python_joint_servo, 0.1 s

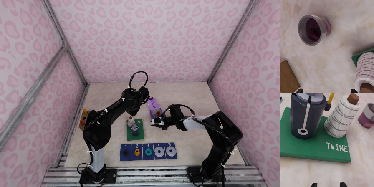R joints 26 103 43 17 -47 -57, 294 -21 71, 11 87 -47, 94 6 33, 25. L joints -36 110 96 -72 -29 -5, 355 150 153, 32 37 -87, -41 -78 -48, 54. Camera -115 61 884, 64 0 -77, -1 -100 -1
right.servo_j([0.452, 1.801, 0.744, 0.298, -0.819, -1.003])
right.gripper.move(0.025)
left.servo_j([-0.622, 1.923, 1.670, -1.253, -0.504, -0.080])
left.gripper.move(0.054)

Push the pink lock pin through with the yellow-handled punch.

right.servo_j([0.532, 1.796, 0.650, 0.579, -0.758, -0.940])
right.gripper.move(0.024)
left.servo_j([-0.558, 1.879, 1.673, -1.278, -0.471, 0.100])
left.gripper.move(0.048)
